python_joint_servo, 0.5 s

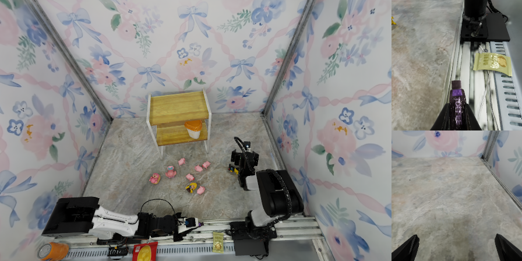R joints 3 90 20 46 16 3, 375 -334 74, 88 -23 -41, -22 -97 7, 92. L joints -89 82 18 30 -7 1, 20 -36 54, 11 -82 -55, -99 -10 -6, 21. Camera -100 -71 892, 62 1 -78, -3 -100 -3
right.servo_j([0.046, 1.563, 0.343, 0.797, 0.282, 0.051])
right.gripper.move(0.092)
left.servo_j([-1.560, 1.425, 0.306, 0.530, -0.124, 0.014])
left.gripper.move(0.021)

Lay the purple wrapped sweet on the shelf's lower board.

left.servo_j([-1.447, 1.420, 0.356, 0.561, -0.313, -0.017])
left.gripper.move(0.017)
